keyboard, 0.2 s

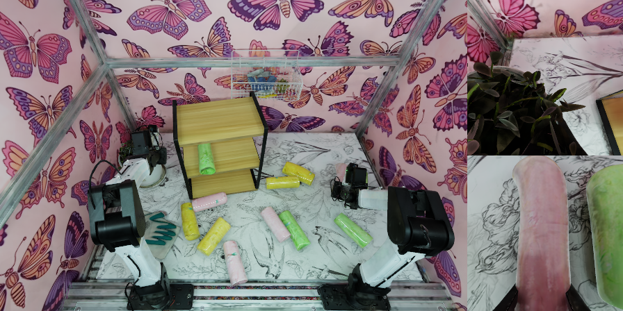R 443 840 513, 20 77 60, 94 1 -33, 40. L -322 717 623, -10 65 75, 99 11 4, 10. Camera 867, -1 77 64, 100 1 0

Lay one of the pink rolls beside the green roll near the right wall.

R> x40 L> x10
